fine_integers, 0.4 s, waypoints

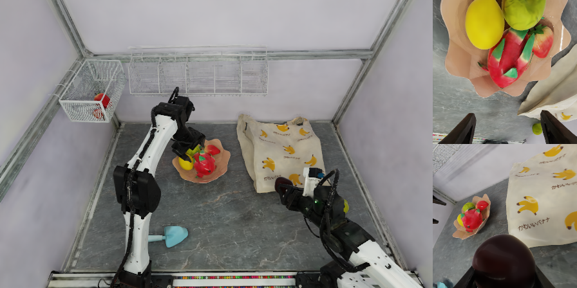R 265 -179 183, 82 39 -43, 11 -84 -54, 54. L 423 138 183, 10 -29 -95, 72 -64 27, 71. Camera -112 57 891, 63 0 -78, -1 -100 -1
26454,-17911,18305,-22605,2222,-12338,5409,42324,13814,18326,25919,11397,-368,7149

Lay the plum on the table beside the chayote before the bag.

24840,-30987,9800,-29224,1263,-10907,1368,46232,18924,12424,28516,12188,776,7111
